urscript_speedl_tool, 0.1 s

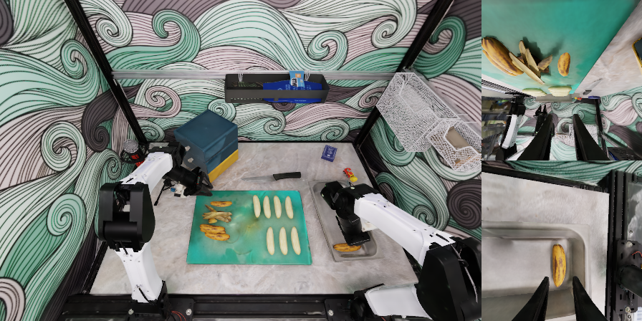R 386 703 255, 47 88 -9, 6 -13 -99, 35. L -120 680 429, 68 73 -1, 1 1 100, 28. Camera 799, 0 76 65, 100 0 0

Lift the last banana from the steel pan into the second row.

speedl(in_tool([-0.056, -0.005, 0.084, -0.03, 0.00, -0.10]), a=5) # right
rq_move(142) # right
speedl(in_tool([-0.004, 0.000, -0.005, 0.00, 0.00, 0.00]), a=5) # left
rq_move(175) # left
